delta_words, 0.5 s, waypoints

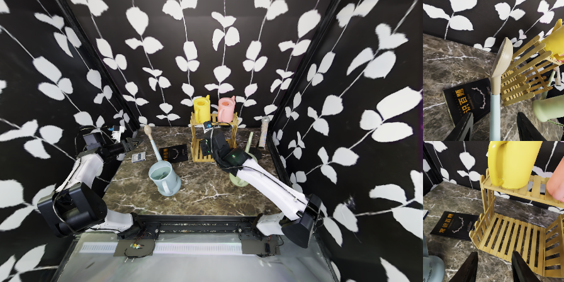R -18 480 403, -32 47 83, 93 0 36, 41. L -408 555 451, 60 35 72, 72 -62 -31, 50. Camera 799, 1 77 64, 100 -1 0

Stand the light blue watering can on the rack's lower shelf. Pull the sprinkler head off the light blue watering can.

R left 113 down 52 near 149 tipnear 9 ccw 4 tipright 2 open 1 L right 0 tipaway 0
